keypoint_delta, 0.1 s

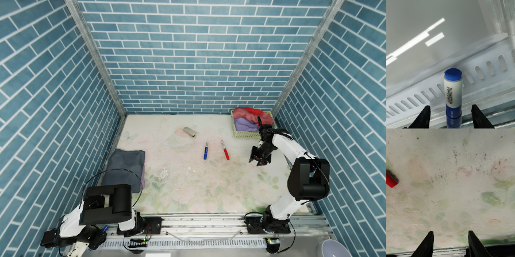R 352 791 416, -16 99 -5, 90 12 -41, 42. L -411 881 81, 2 100 0, -88 1 47, 52. Camera 895, 1 77 64, 100 -2 0

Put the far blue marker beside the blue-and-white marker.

R506499489491497513496502504 L499500499500499497493501503
